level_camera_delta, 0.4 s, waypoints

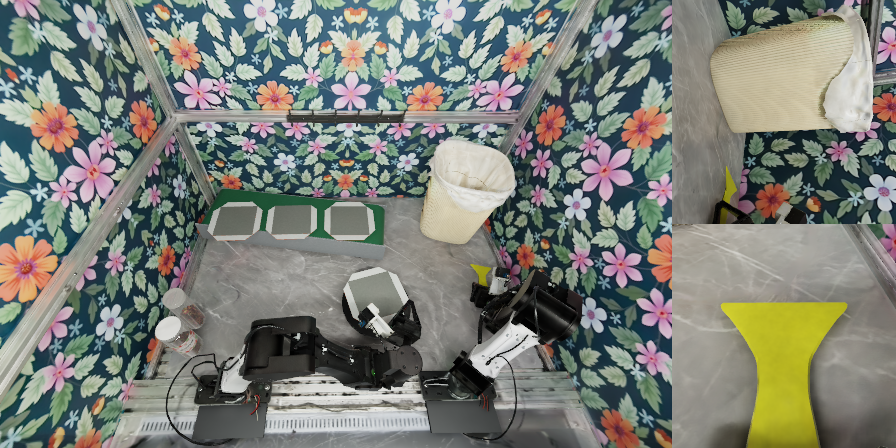R 525 880 447, 18 52 83, 98 1 -21, 70. L 200 725 307, 35 6 93, 20 -98 -1, 40. Camera 898, 1 77 64, 100 -1 0

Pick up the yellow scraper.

R499517500503501498501 L500501483490478438499
